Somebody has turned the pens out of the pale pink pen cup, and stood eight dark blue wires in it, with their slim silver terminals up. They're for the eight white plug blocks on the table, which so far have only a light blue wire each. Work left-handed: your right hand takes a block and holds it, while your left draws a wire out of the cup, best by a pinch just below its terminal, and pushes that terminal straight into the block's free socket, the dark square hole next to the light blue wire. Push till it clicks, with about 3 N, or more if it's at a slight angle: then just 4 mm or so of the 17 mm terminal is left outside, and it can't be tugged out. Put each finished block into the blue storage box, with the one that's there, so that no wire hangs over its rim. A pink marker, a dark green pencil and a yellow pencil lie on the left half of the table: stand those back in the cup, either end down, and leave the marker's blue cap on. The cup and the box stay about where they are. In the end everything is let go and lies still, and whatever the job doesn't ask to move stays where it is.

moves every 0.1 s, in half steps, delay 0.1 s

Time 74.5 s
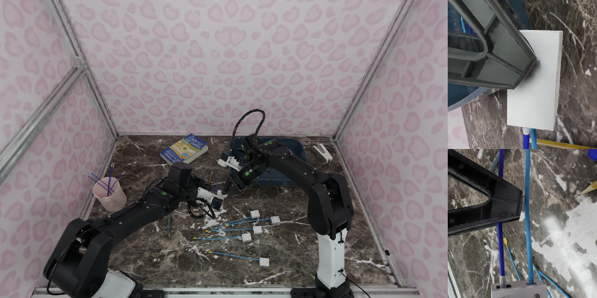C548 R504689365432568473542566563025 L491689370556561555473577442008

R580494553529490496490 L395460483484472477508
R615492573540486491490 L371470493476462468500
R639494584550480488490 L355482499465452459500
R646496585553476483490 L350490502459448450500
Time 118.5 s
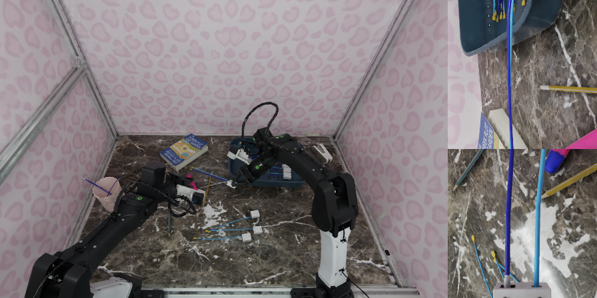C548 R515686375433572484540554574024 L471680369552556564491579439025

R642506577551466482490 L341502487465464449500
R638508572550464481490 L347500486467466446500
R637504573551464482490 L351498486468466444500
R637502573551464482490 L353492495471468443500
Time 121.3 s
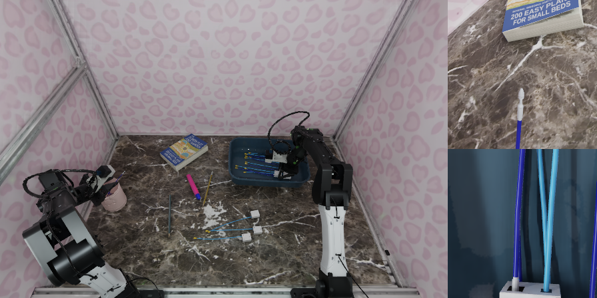C548 R566717407469595496516509598033 L402686374545549575570533436025

R500348507531500505500
R492322494534494507523
R484322481535488510522
R467370450521476515513
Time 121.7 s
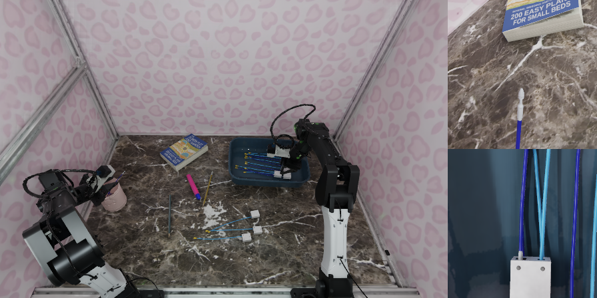C548 R566703406469595504516501599048 L402686374545549575570533436025

R448422420510464517500
R432480387496452519500
R421510372491444520500
R420526374497442522500
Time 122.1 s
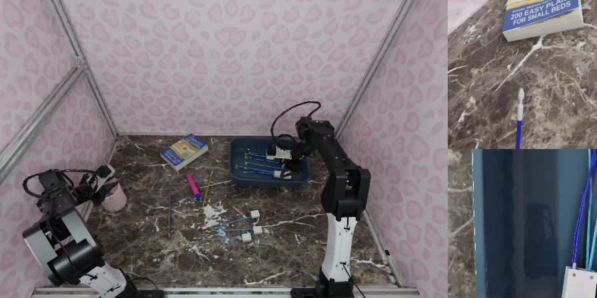C548 R559695392463593497500503600055 L402686374545549575570533436025

R421530382504446525500
R426534397513454526500
R429536414521460526500
R442526447524472524500
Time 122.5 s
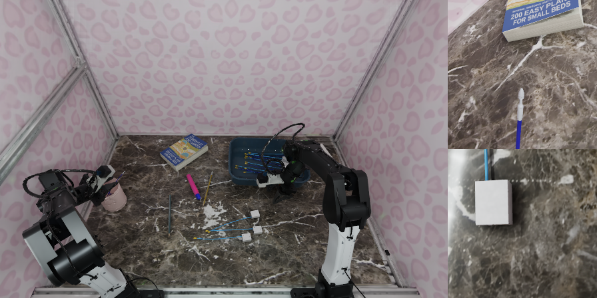C548 R548706368460589477474513596055 L402686374545549575570533436025

R454512475526480523500
R469492505525490517500
R480480518521494515500
R485474519518496513500
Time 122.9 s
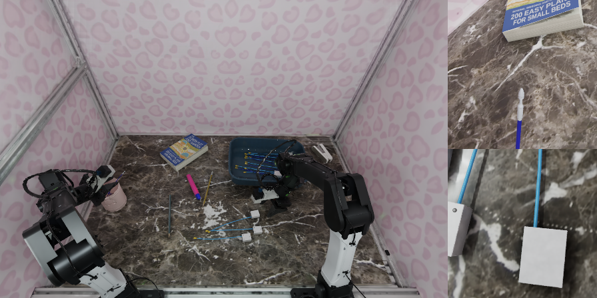C548 R543712360458587476464508593055 L402686374545549575570533436025

R488474514515496513500
R489474509512498511500
R490474508512498511500
R493478507509498509500
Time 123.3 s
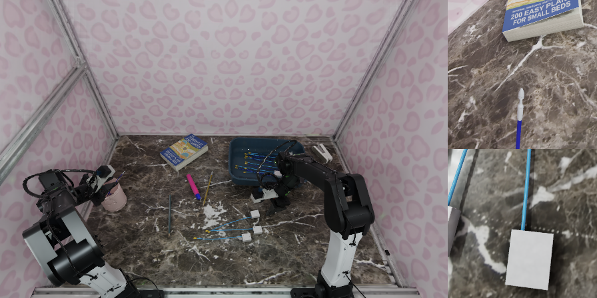C548 R542711362456587479463504593055 L402686374545549575570533436025

R495486504505498506500
R499496502
hold
hold
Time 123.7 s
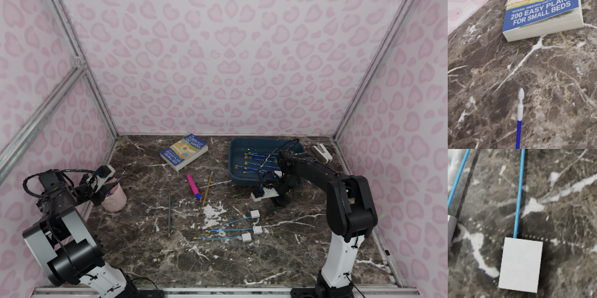C548 R541709362453586481462499592055 L402686374545549575570533436025

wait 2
R494510505504506501500 L501486513511502508500
R486518510509510501500 L504474525523502516500
R478534504506516502500 L515474535529502518500
R471540499504520501500 L523480533529502518500
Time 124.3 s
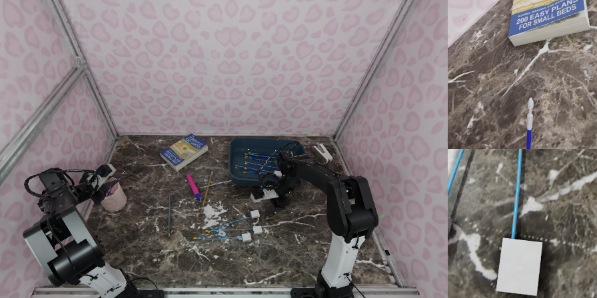C548 R541711362452586483464498593055 L402685376544547577568539438025

R469544495500520500500 L516498523518502510500
R473544496500520500500 L502512514508498503500
R483532503500516500500 L494526508500496497500
R489522505500512500500 L496544502491498491500
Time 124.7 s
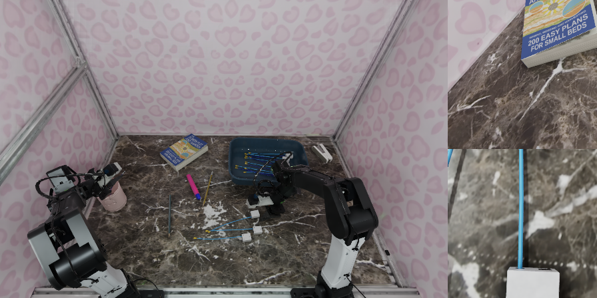C548 R537718359452586486471500596055 L405683380543542580564548440025

R491510509500506500500 L498550499487498491500
R492508504 L501550496485498490500
R494506501 L503534495490498493500
R493506500 L502526494492498494500
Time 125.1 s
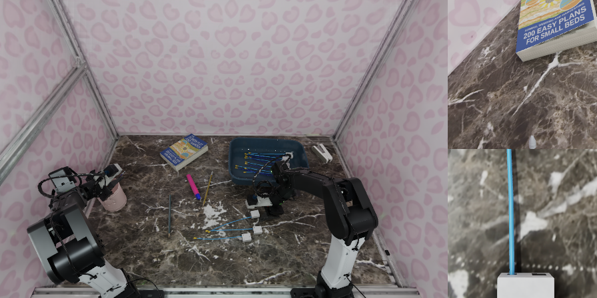C548 R537719360451586488474499596055 L405687381544543579565545439025

R494506498 L502524494493498495500
R494506498 L502524494493498495500
R496506499 L502524494493498495500
R497506500 L502524494493498495500
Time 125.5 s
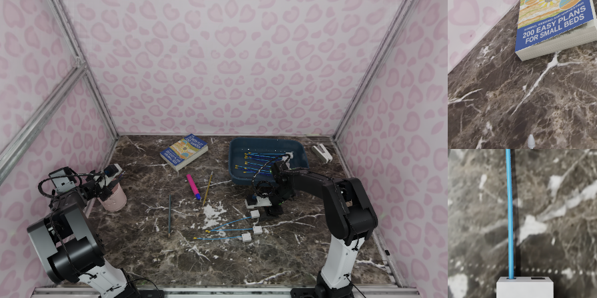C548 R536719360451586488474499597055 L405687381544543579566544439025

R500506500 L501522496493498495500
R500506500 L500514497
R500506500 L498506499
hold
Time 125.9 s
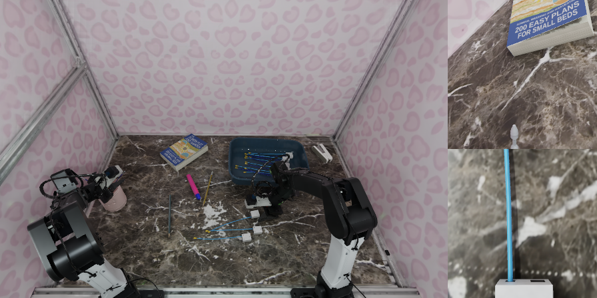C548 R536720360451586488474499597055 L405690380545544578567541438025

hold
hold
hold
R499500502501500498460 L500500500502500501474
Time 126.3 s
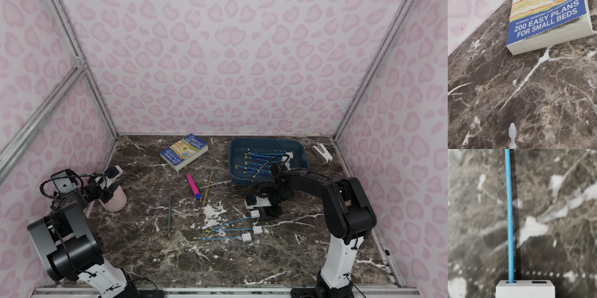C548 R536720360451586487474500597055 L405690380545545578567541438025

R499500502503500500460 L500498500502500501474
R500498503503500500475 L500498500502500501491
R503500502500502500489
R503500500500502500489
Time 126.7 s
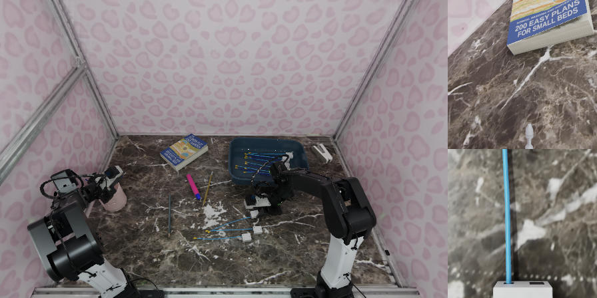C548 R536720360451586488474499597024 L405690380544544578567541438001

R503500500500502500489
R503484500 L502486501
R504470498 L506474502
R500442497506502499490 L526442508
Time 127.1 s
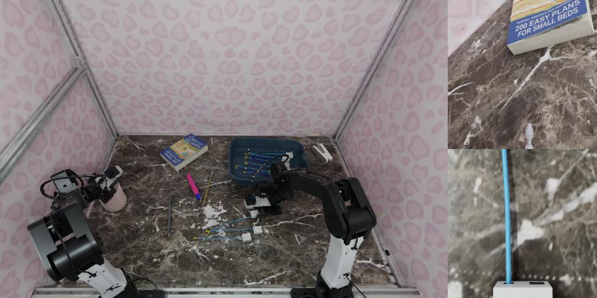C548 R536720360451586488475499597024 L405690380544544578567541438001

R494416501513502499490 L547410516
R482406505531506497490 L557376523502502504499
R472414505544508496490 L554360523
R465438505558512494490 L543364515495502504499
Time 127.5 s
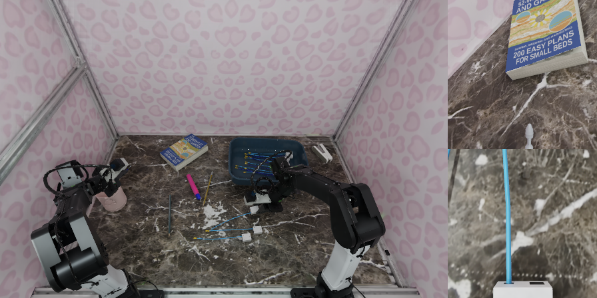C548 R534710360451587495475491597024 L413679382546544577565542437001

R462460513568518494490 L539376503487506505499
R460466526578522493490 L558408487476516513499
R456458542586526496490 L577440473469526520499
R452444554590528500490 L609498459457540531499
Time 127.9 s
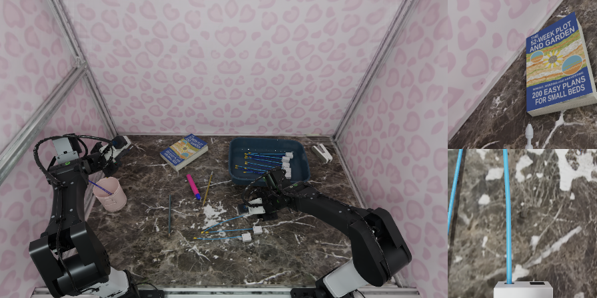C548 R527706354455587520476466591024 L420656385547548574559546433001

R453436560594530502490 L626538452449548538499
R453428560597532504490 L635566443446552545499
R456422560598532507490 L631574438447554548499
R457414558601532509490 L623580439452554552499
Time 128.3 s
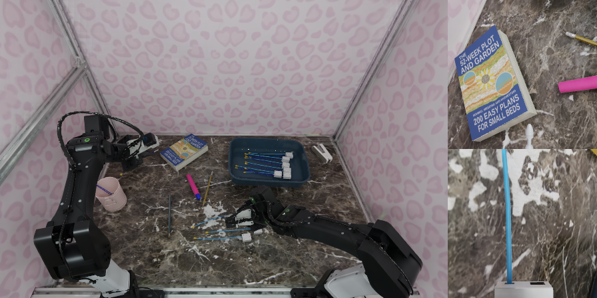C548 R519704354460574553477435573024 L443658381553569549531537413001

R457406558601532512490 L617584445453552553499
R458406554601532512490 L567562459467536540499
R460402547601532512490 L519534472480518525499
R464394541599532515490 L483508483492504514499
